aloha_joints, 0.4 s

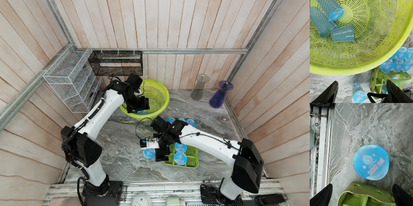R joints 55 101 79 -54 -18 -41, 171 34 120, -14 37 -92, 98 17 -8, 92. L joints -22 104 108 -74 10 -30, 365 124 229, 24 -29 -93, 6 -95 31, 75. Camera -51 28 799, 63 4 -77, 6 -100 0
[-0.385, 1.814, 1.888, -1.292, 0.177, -0.520, 0.79, 0.964, 1.766, 1.384, -0.945, -0.318, -0.722, 0.98]

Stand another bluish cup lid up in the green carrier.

[-0.347, 1.962, 2.037, -1.238, 0.049, -0.214, 0.79, 0.970, 1.816, 1.419, -0.859, -0.396, -0.873, 0.98]
